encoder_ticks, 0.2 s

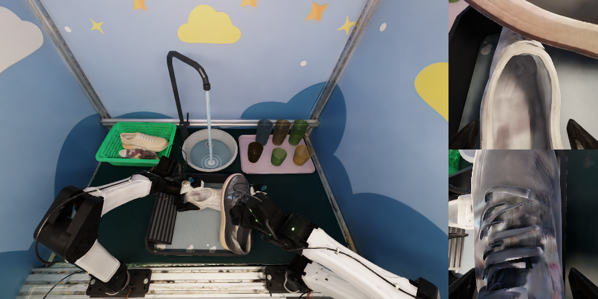R joints 47 51 35 -36 6 51, 185 -129 125, 50 38 -78, 1 -90 -43, 96. L joints -24 99 55 -22 46 58, 275 51 78, -3 -78 -63, -100 4 -1, 93. Camera -59 -40 794, 63 -3 -77, -2 -100 2
2581,2624,2448,1634,2112,2624,96,1778,3170,2670,1801,2577,2702,93

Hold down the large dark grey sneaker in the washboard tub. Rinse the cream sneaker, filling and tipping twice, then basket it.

2588,2639,2439,1669,2121,2624,55,1768,3186,2651,1849,2550,2682,53
